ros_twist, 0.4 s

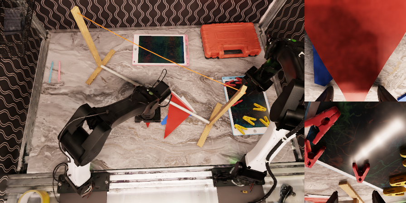R 342 -379 78, -15 25 -96, -78 -62 -4, 43. L 251 43 13, 2 1 -100, -3 -100 -1, 58. Camera -7 29 866, 37 -1 -93, -4 -100 -1

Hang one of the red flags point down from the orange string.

right_twist: {linear: {x: -0.001, y: 0.001, z: -0.002}, angular: {x: 0.01, y: 0.01, z: 0.01}}
right_gripper: {position: 0.042}
left_twist: {linear: {x: 0.000, y: 0.000, z: 0.000}, angular: {x: 0.00, y: 0.00, z: 0.00}}
left_gripper: {position: 0.057}
